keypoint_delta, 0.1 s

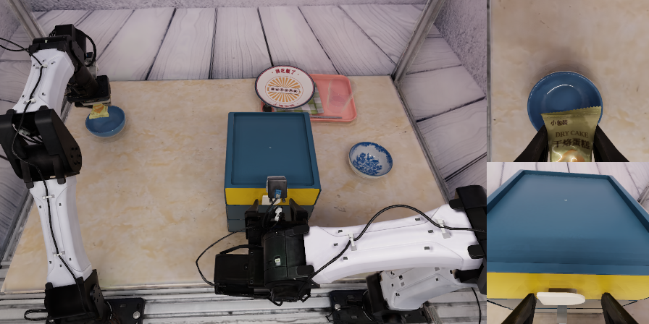R 62 564 285, 3 40 92, 100 -5 -1, 62. L -411 639 650, -6 94 32, 98 0 19, 39. Camera 747, 0 82 57, 100 0 0

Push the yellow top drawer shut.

R497493503493487503493494505 L490520506498499502507500504
